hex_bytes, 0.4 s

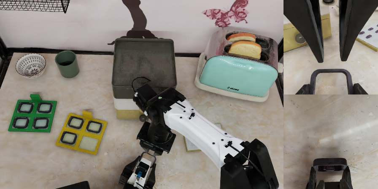R 44 779 286, -14 98 -16, 91 6 -41, 21. L 27 820 260, 41 21 89, 89 10 -44, 49. Camera 867, 1 84 54, 100 -2 0

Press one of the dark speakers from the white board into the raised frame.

9259AE7BA860B1568CC7281D5B87AA86670E798A36
